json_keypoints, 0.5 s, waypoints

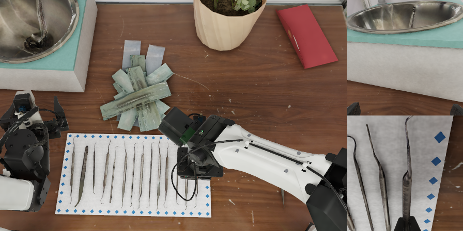R 197 -70 39, 0 2 -100, -4 -100 -2, 6. L 354 327 96, 95 22 -21, 20 -97 -10, 92. Camera -2 -1 850, 40 -1 -92, -1 -100 1
{"right": {"points": [197.7, -72.2, 158.6, 197.8, -57.3, 38.9, 196.8, -83.3, 38.5]}, "left": {"points": [239.9, 300.7, 121.1, 365.7, 272.3, 90.9, 342.9, 381.8, 102.0]}}

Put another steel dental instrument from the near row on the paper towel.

{"right": {"points": [196.4, -66.7, 144.2, 195.8, -56.7, 24.2, 195.0, -76.6, 24.2]}, "left": {"points": [239.9, 300.8, 121.1, 365.8, 272.4, 91.0, 342.9, 381.9, 102.0]}}
